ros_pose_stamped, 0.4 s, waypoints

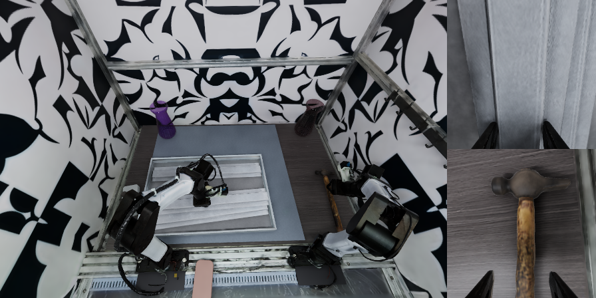R 267 -463 64, 44 5 -89, -10 -99 -10, 52. L 230 139 44, 2 -17 -98, -100 -5 -1, 42. Camera -101 72 880, 60 -2 -80, -3 -100 0
right_pose: {position: {x: 0.2667, y: -0.4630, z: 0.0640}, orientation: {x: -0.972, y: 0.060, z: -0.226, w: 0.038}}
right_gripper: {position: 0.0520}
left_pose: {position: {x: 0.2303, y: 0.1392, z: 0.0444}, orientation: {x: 0.722, y: -0.687, z: 0.068, w: 0.056}}
left_gripper: {position: 0.0424}

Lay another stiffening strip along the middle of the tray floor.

right_pose: {position: {x: 0.2667, y: -0.4629, z: 0.0640}, orientation: {x: -0.971, y: 0.060, z: -0.226, w: 0.038}}
right_gripper: {position: 0.0525}
left_pose: {position: {x: 0.2881, y: 0.1419, z: 0.0374}, orientation: {x: 0.708, y: -0.702, z: 0.056, w: 0.055}}
left_gripper: {position: 0.0295}
